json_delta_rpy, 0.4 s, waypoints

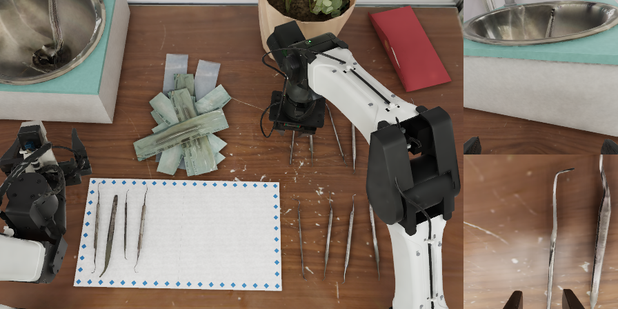R 406 -137 28, -3 1 -100, -15 -99 0, 33. L 354 327 97, 95 22 -21, 20 -97 -10, 92. Camera -2 -1 850, 40 -1 -92, -1 -100 1

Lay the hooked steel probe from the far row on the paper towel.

{"right": {"position": {"x": 6.0, "y": -6.3, "z": -14.9}, "rotation": {"roll": -0.2, "pitch": -1.1, "yaw": 0.1}, "grip": 0.36}}
